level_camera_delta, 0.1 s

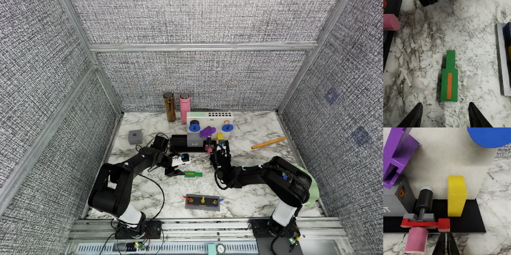R 144 800 486, 1 37 93, 100 0 -1, 3. L -52 812 382, 69 72 4, 2 3 -100, 55. Camera 887, 0 78 63, 100 1 0

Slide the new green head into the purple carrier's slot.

R500500500500500500499 L504504496497501498501
